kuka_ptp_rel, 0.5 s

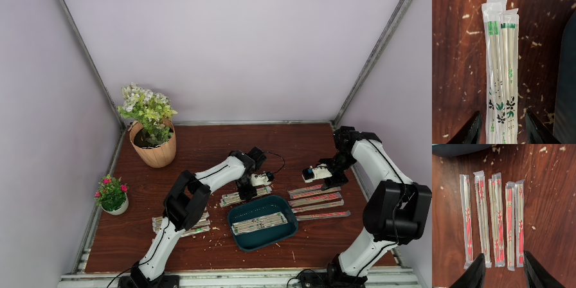R joints -9 101 85 -73 -9 -108, 319 -325 123, -3 17 -98, 99 16 -1, 40. L joints -45 132 109 -58 5 31, 327 -47 35, 2 -16 -99, -97 -22 2, 48. Camera -102 75 896, 62 0 -78, -2 -100 -1

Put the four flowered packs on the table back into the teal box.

R: GRIP(39.5)
L: PTP_REL {A1 -0.03, A2 0.09, A3 -0.11, A4 0.03, A5 -0.09, A6 -0.08}
L: GRIP(48.4)
